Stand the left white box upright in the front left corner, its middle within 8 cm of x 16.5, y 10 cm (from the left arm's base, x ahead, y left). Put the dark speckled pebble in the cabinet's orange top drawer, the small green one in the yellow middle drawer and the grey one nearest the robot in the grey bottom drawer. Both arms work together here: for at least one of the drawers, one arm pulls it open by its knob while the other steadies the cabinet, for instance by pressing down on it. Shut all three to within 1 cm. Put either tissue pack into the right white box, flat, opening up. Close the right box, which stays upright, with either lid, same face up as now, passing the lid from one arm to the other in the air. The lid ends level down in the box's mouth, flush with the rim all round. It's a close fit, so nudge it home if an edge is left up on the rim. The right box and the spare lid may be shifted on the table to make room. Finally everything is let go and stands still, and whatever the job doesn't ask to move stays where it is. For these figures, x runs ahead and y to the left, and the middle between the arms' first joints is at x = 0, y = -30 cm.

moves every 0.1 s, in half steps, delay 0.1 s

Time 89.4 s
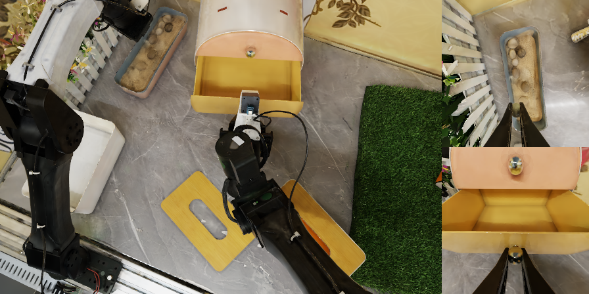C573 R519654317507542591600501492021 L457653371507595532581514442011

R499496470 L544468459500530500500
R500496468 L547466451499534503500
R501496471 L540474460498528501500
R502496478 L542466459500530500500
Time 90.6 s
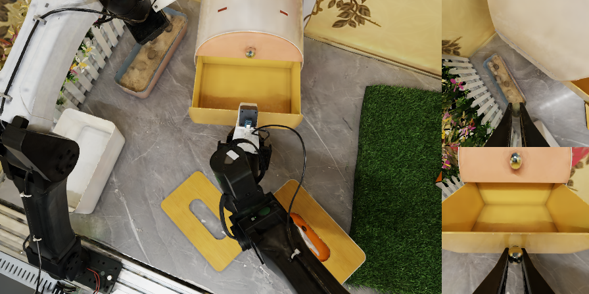C573 R519654312509544589600499491028 L475630355520592534550520416011

R501494502502500499512 L557472443501540502500
R498486505 L559486437499540503500
R496484506505498502500 L560496435497542503500
R494484507506498504500 L554502441497538503500
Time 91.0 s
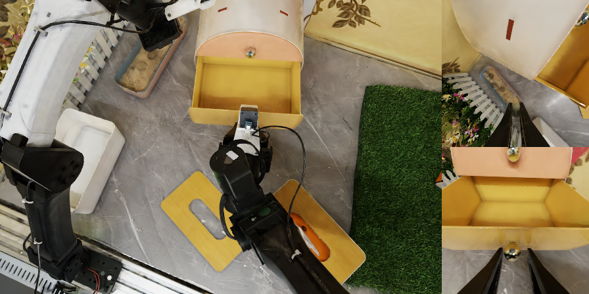C573 R519655312510545589599498490040 L484625347525591532532523408011

R493486483505498502500 L556510436495540504500
R491490461 L559518433493542505500
R492494454 L552522442493538505500
R491494452 L558526446493536505500
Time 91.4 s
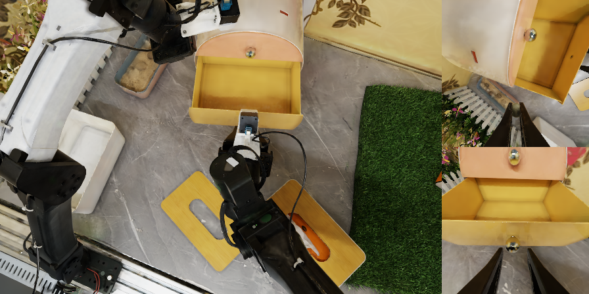C573 R518654306508545589600498492040 L493624338529592526514523404011

R496496458 L555528454493532505500
R501500459 L553530459493528505500
R500500468 L545532467493522505500
R501500482502504504500 L539536484494514502500
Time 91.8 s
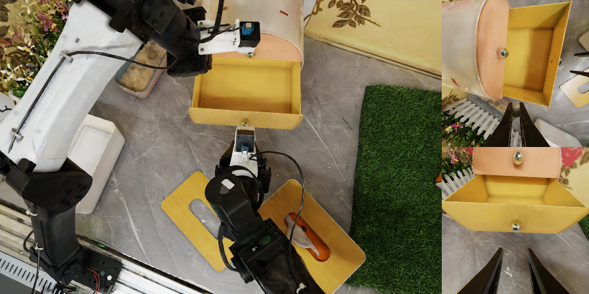C573 R517653300508544589600497493040 L500625331531592523500524403011

R502502495502504504500 L533542497494510502500
R502504499 L532546504493506503500
R502506499 L533550506493506503500
R502506499 L535552507493504503500
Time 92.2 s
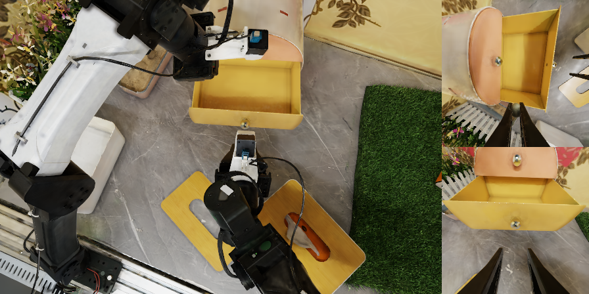C573 R517652299508543590600498492040 L502625330531592522498524403011

R500506500 L535550507493504503500
R500504500 L534548510494504502500
L532546511494502500500
L527544508494502502500
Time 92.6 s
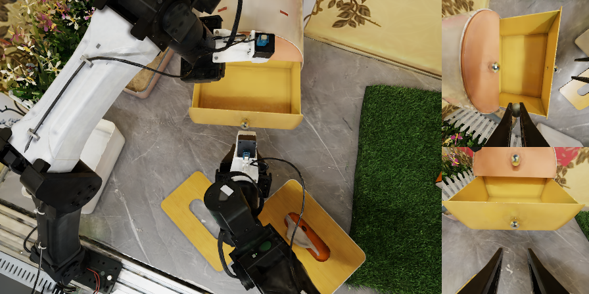C573 R518652299509543590600499491040 L504627331531593521496524403011

R500504500 L523540508494502502500
R500506500 L522540506493502503500
R500506500 L520538507494502502500
R500504500 L519540505493502503500
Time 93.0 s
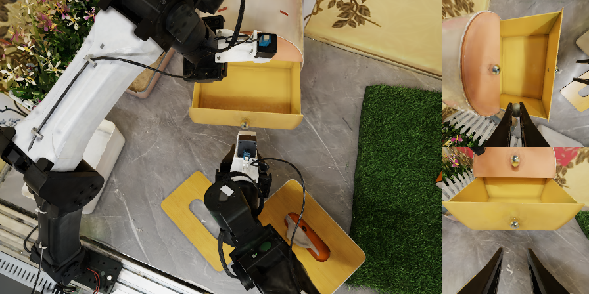C573 R518652299509543590600499491040 L505627331532592522496524403011

R500504500 L516540502493500503500
R500504500 L516538502493500503500
L511526500
L504514500
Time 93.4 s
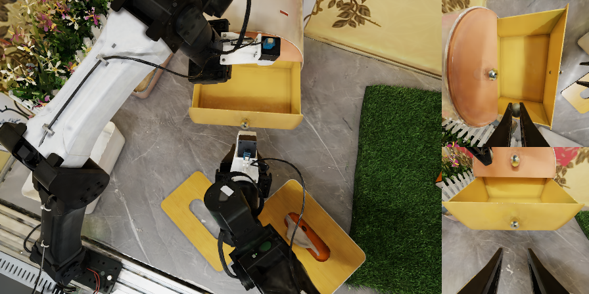C573 R518652299509543590600499491040 L507632332530593519495522403011

L502504499
L499502498
hold
hold
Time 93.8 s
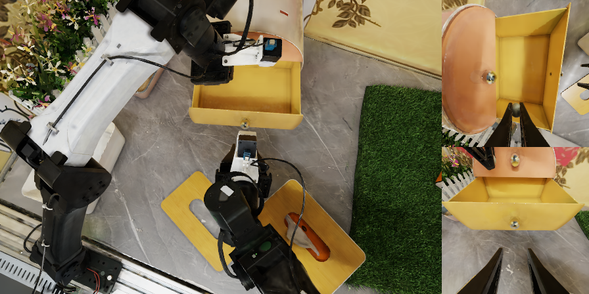C573 R518652299509543590600499491040 L507633332530593519496521402011

hold
L498494501
L498496501
L498496501
L498496501
L498496501
L498496501
L500496500
L500496500
L500496500
L500496500
L500496500
L500512500
L501528502501500502500
L502544504
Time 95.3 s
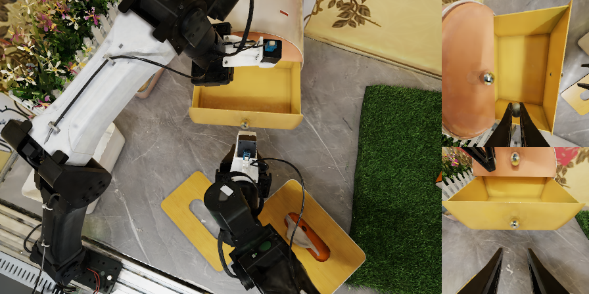C573 R518653299509543590600499491040 L507636331529594517495519402011

L503540507504500500500
L507532512510500498500
L510524515511500495500
L511526517513500495500
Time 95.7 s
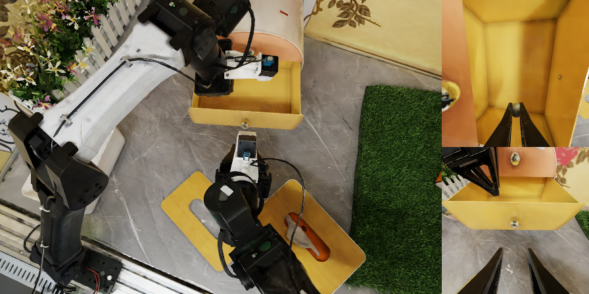C573 R518653299509543590600499491040 L507647332527595514495516401011

L511530517513500495500
L508524514511500495500
L508512514511500495500
L508502514511500495500
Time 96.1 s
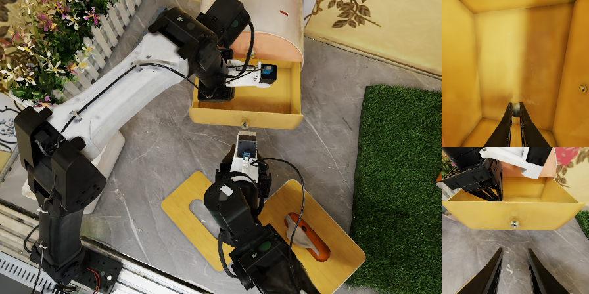C573 R518653299509543590600499491040 L508655333527595515495517402011

L507506512509500496500
L503502507508500499500
L500498504508500499500
L499494503506500500514
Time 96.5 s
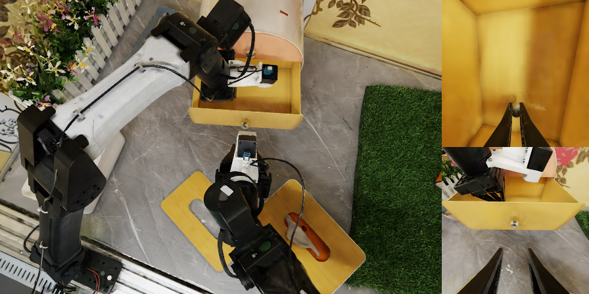C573 R518653299509543590600499491040 L509656334529594517495519402011

L496492500504500500510
L496488502506500500505
L496488500
L497488499
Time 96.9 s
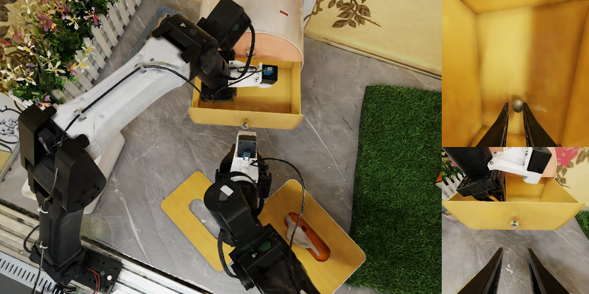C573 R518653299509543590600499491040 L509657334529594517495519402021

L499488498
L500492500
hold
hold
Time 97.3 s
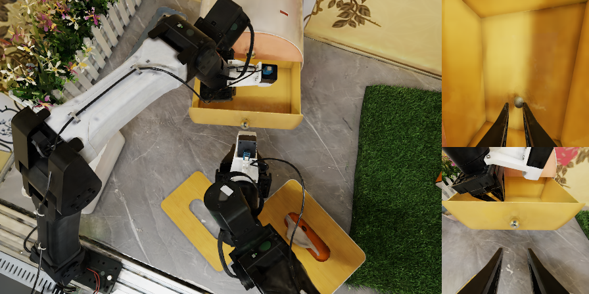C573 R518653299509543590600499491040 L509655335529594520496522403021

L498478494
L494448490
L492422486
L491406484
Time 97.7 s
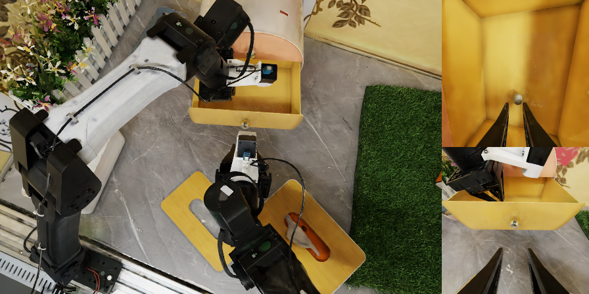C573 R518653299509543590600499491040 L509650334529594520496522403021

L485406480
L481414475495500504500
L462426475499500498500
L445444475506500493500
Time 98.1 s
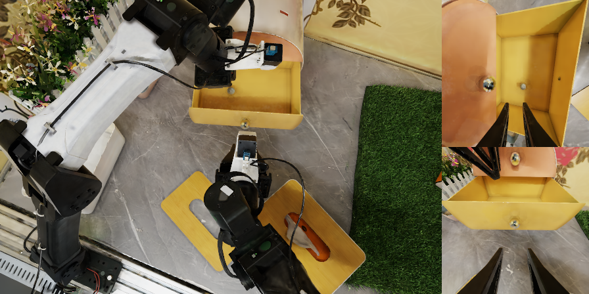C573 R518653299509543590600499491040 L509632333534591525497528404021

L448482478
R501498530 L448472500512496487500
R504498559 L450466525521492478500
R505494576 L444476527521490478500
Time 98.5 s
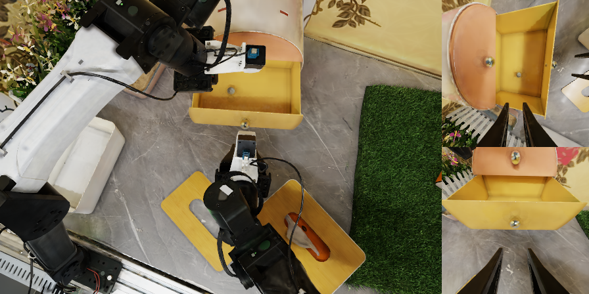C573 R517654301509544589600499491040 L498629328534590528498530405021

R509486587 L452480547516482481500
R508482589 L464488566508476484500
R503482583 L471506568502474488500
R503486583 L469522568493468492500
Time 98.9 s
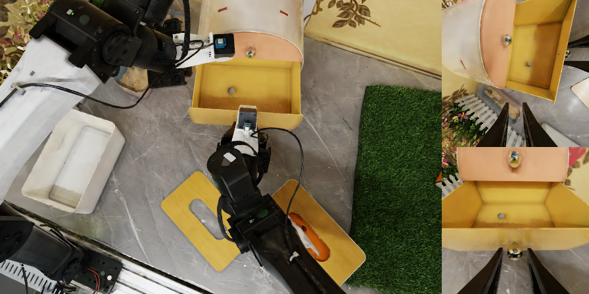C573 R519654315510544589599499489040 L489625334537585538511537408021

R506486584 L468534569487464494500
R505486582 L471538568485464495500
R509486585 L465540573486462497500
R509486587 L460536572486460497500
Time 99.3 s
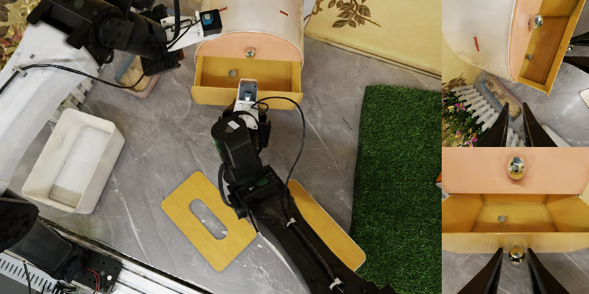C573 R519654327510544589599499490040 L484629342533586540526533409021

R507486581 L462534567487462499500
R508488563 L458542571484458498500
R506490547 L456552572482456499500
R506490532 L461550563485460500500
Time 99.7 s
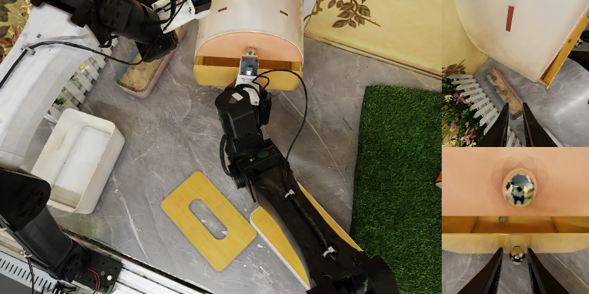C573 R520653338509544589599499490040 L479631352527587542542529414021

R506490532 L461558563487460499508
R507492534 L464562566488458496508
R507490534 L468558565490460496505
R508490525 L469566573494460496500
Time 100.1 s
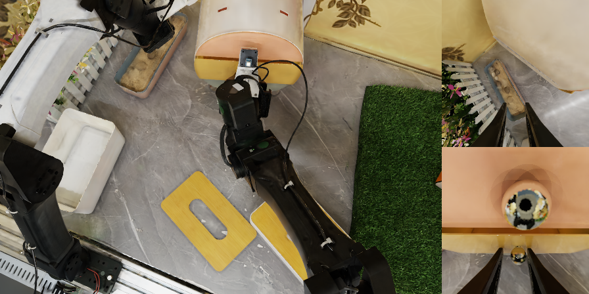C573 R520653342509544589600499490040 L474638360520589542558524422028

R508492514 L471572577496458495500
R506490510 L476570579500460494500
R506490510 L476572585501458493500
R506490510 L475574588503458492500
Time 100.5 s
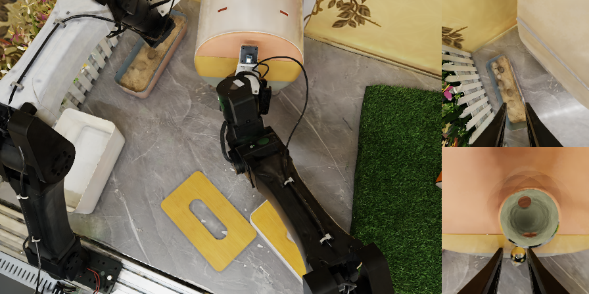C573 R520654342509545589600499491040 L471647368514589542570521432028

R506490510 L475572588503458492500
R506490510 L479580582504464494500
R506492509 L482586578502468495500
R505492507 L487568557501478497500
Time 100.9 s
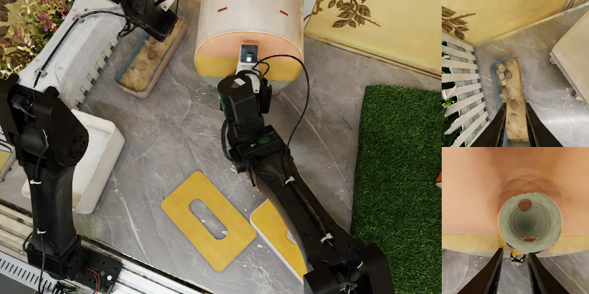C573 R520653343508545589600499492040 L470657378510589545581520444028

R501492476 L489546541501484497500
R497492445 L486526525502490499500
R498492442 L487514522504492498500
R497456434506502504500 L487516520502494499500
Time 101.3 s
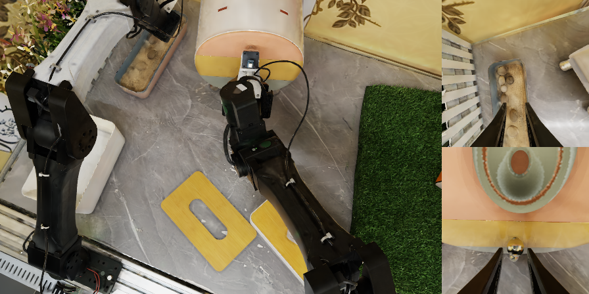C573 R522659338509548587600497492040 L470661381509588546583519448028

R487424430511502506500 L486516519500494500500
R484398440511502506500 L487518516
R483388459513502506500 L491518510
R491396478510504504500 L496518502
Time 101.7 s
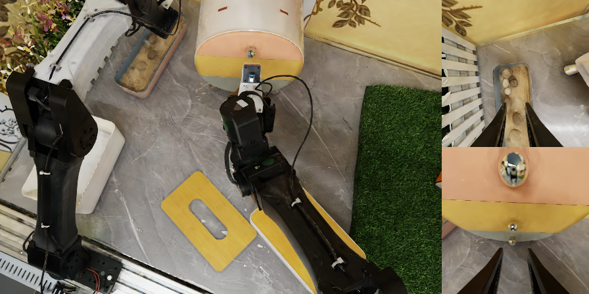C573 R520650332507545589600498493040 L468662383508588547584520450028

R497420482503504503500 L501510497
R499434487
R498440490 L504498498
R499442492 L502498499
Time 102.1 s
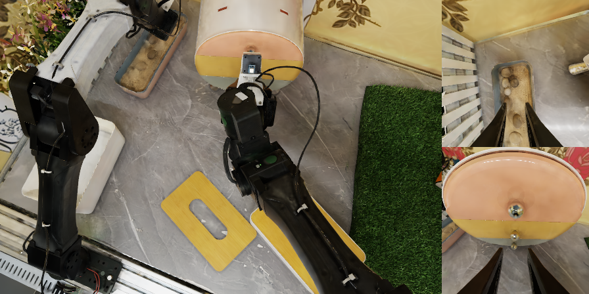C573 R520643332508545589600498492040 L468663383507588546584519450028

R499448492
R501456491 L504498498
R501460491
R500462494
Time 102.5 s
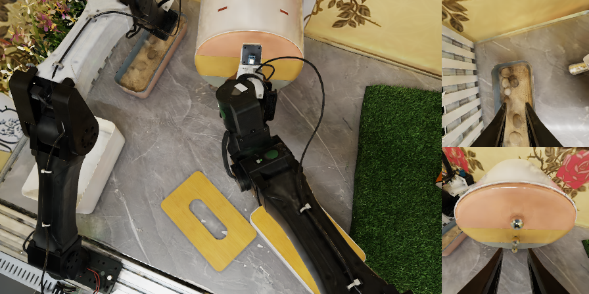C573 R520639333508544589600498492040 L468663383507588546584519450028

R500466494
R499474492
R500486489
R500490489
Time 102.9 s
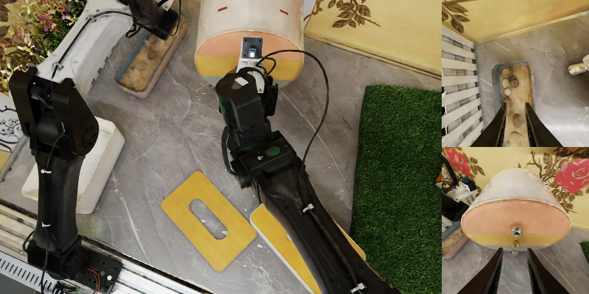C573 R520636334508544590600498492040 L468663383507588547584520450028

R500490489
R500488489
R498488490
R499486492
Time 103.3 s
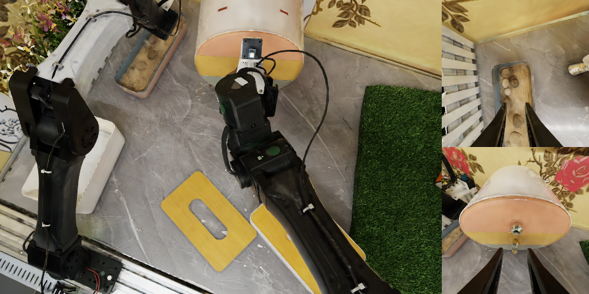C573 R520637334508545589600498492040 L468663383507588547584520450028

R500484494
R502482495
R502484495
R503488497
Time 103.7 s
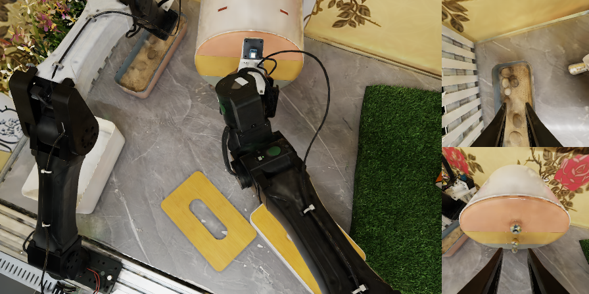C573 R520635333508545589600499491040 L468663383507588546584519450028

R501496497
R500506500
R500510500
R500510500
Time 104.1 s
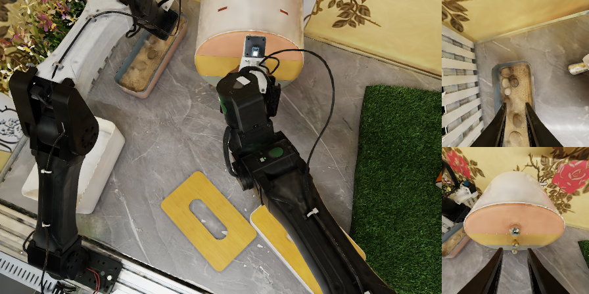C573 R520634333508544589600499491040 L468663383507588546584519450028

R500508500
R500508500
R498508501
R498508501
R498506501
R498506501
R498506501
R498504501
R498504501
R498504501
hold
L499514507
L500530515500496500500
L502544521
L504556526
R499502520 L502552525
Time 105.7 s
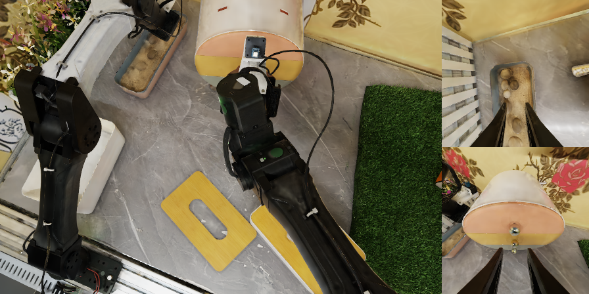C573 R520634333508544589600499491040 L468668385506589545585519450028

R502500536 L502540527
R502498547 L502524525
R505502543 L501516523506498498500
R509506527 L499510518
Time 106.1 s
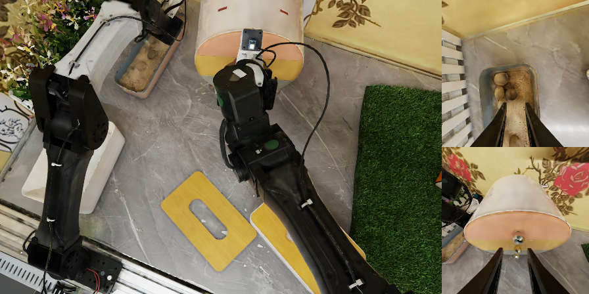C573 R519633338508542590600501491040 L469674387506589545585519450028

R509508522 L498512516
R506508521 L497514514
R503506524 L497516514
R505510522 L496518512
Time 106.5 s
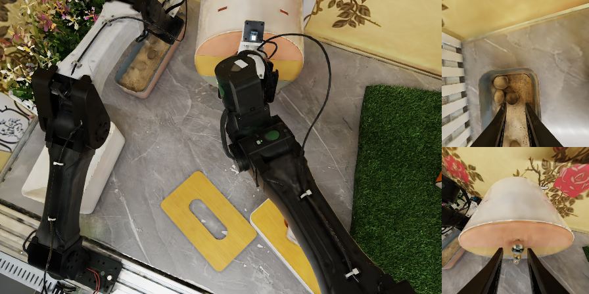C573 R520633341509542590599501490040 L470675388507589546585519450028

R504510516 L495518515
R505510511 L496520517
R505508507 L496518517
R505508507 L494516513
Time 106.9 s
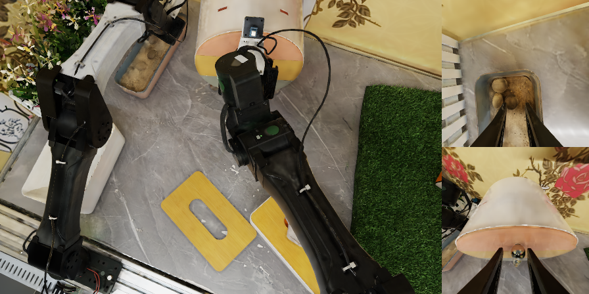C573 R520633342509543590599501490040 L470677389507589546585519450028

R505508507 L493512509
R505508507 L493508509
R505506507 L493506509
R502506504 L494506507
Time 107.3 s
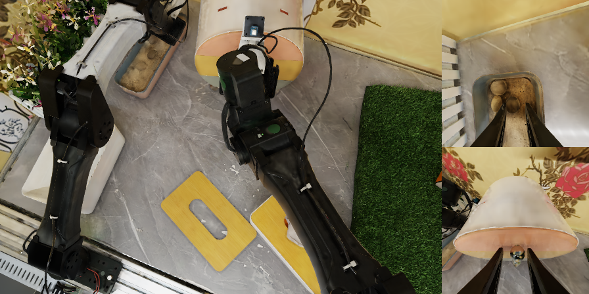C573 R520634343508543590600500491040 L470677390507588546585519451028

L495504504
hold
L502504499
L501504497
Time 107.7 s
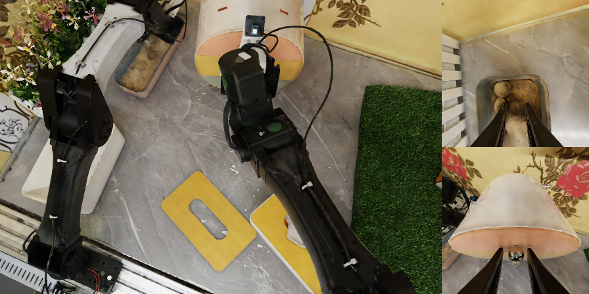C573 R521634343508544589600499491040 L469678391507588547585520451028

L501504497
L501504497
L501502497
L501502497
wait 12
R500498500503500501495 L501502497500500500495
R500498500503500501495 L499502498500500500495
R500498500503500501492 L499502498500500500492
R502502499500500500492 L500498500500500500492
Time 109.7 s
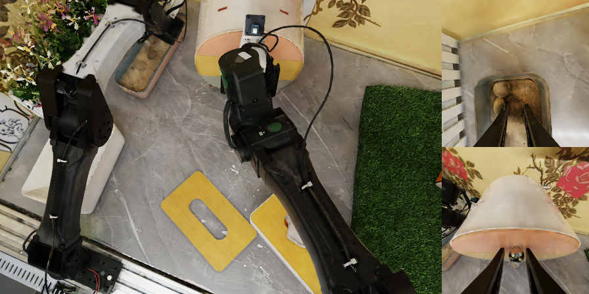C573 R520634343508543590600500491033 L469678391507588547585519452022

R502504499500500500492 L499498498500500500492
R501504497500500500492 L499498498500500500492
R501504497500500500492 L499498498500500500493
R499504498497500499492 L499498498498500501493
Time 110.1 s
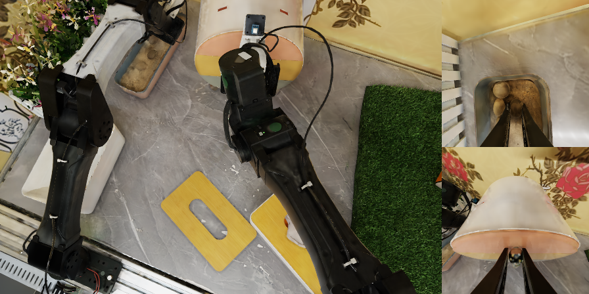C573 R521634343508543590600500491021 L469678391507588547585519452015

R499502498497500499492 L498498496498500501495
R498502496497500499495 L498498496498500501506
R501502497497500499495 L498498496
R498502468497500499506 L498478484
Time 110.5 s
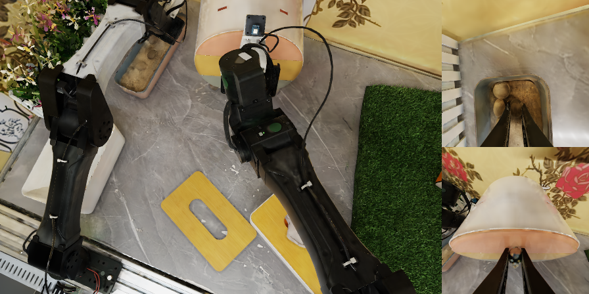C573 R521634343508543590600500491021 L469678391507588547585519452015

R497502439 L496458474
R497502428 L494452470
R496502415 L494432468
R494500412 L498414473506502498500
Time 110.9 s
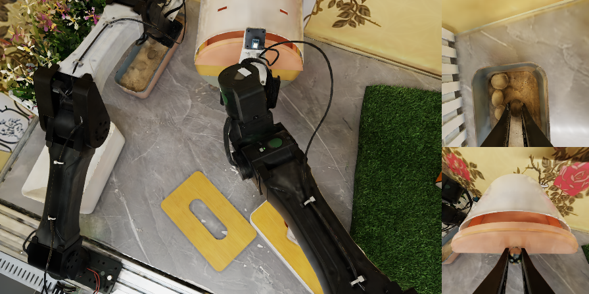C573 R520634335508542590600500492021 L467678386505590542585518451015

R495500418 L501406480511502495500
R494498421 L511386480515510494500
R494498422 L522380474514518492500
R495498418 L528380469514524492500
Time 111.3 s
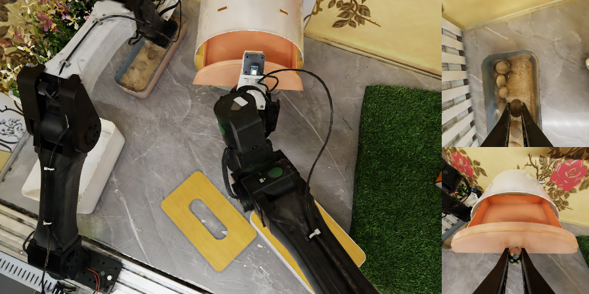C573 R519634323508543590600500492021 L466669382506590542585518450015

R496498432 L534380462513530490500
R498496451 L539382458511534491500
R498496464 L540384456511536491500
R499496472 L540384454511538489500
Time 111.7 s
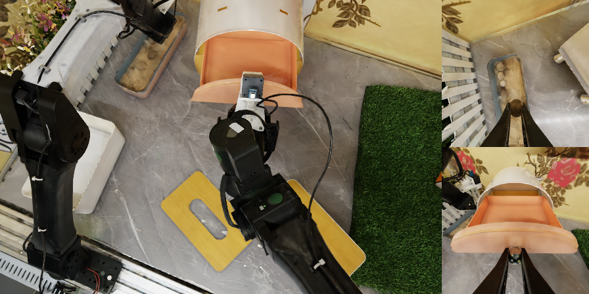C573 R519634316508543590600500491021 L470656376513590542578517440015

R499496477 L540380454511538489500
R500496483 L540376454511538489500
R500496485 L541370453513538488500
R500496483 L542368449514540488500
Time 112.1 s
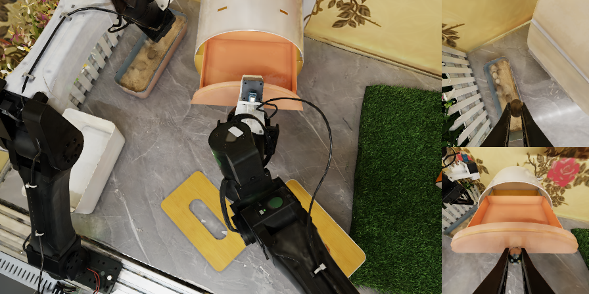C573 R518634315508543590600500491021 L474645370522589539569514429015

R500496485 L539370443513540488500
R501496491499500498519 L542374438514542486500
R502496495500500500519 L546382432514544486500
R502494499500500500512 L542404433510542487500
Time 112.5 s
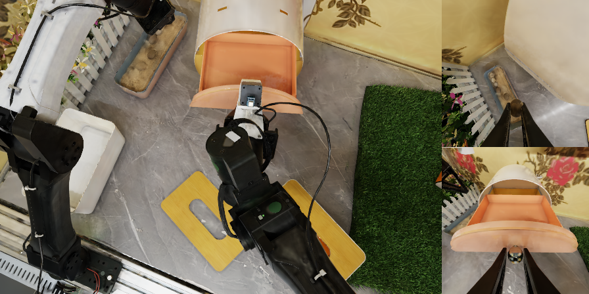C573 R518635313509545589600499491039 L478632362532587536556513418015

R502488504 L549414428512546487500
R500484504 L553418423515550483500
R500482506506500504500 L543432435514540486500
R498484479506500504500 L548440431515542483500
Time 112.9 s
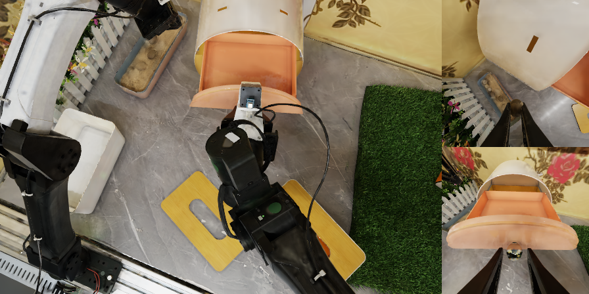C573 R519635312509545589600498491040 L484625353541586529540512409015

R494486453 L554448431518546482500
R495492455 L545458447517538484500
R490494448 L554454448522542480500
R493502447 L559452448525544477500
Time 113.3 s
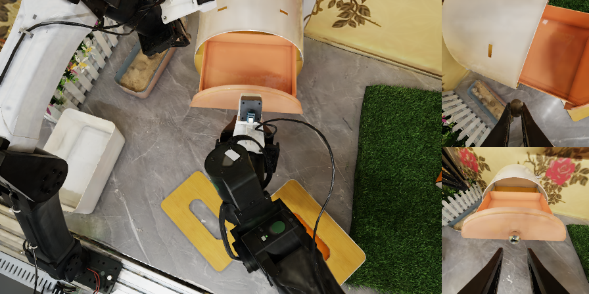C573 R518632305507543590600499492040 L489624343548585522525511404015

R496512454 L548456454521538478500
R498508475 L552456457518536482500
R502508495 L552460464517532482500
R504514500 L550468463512530487500
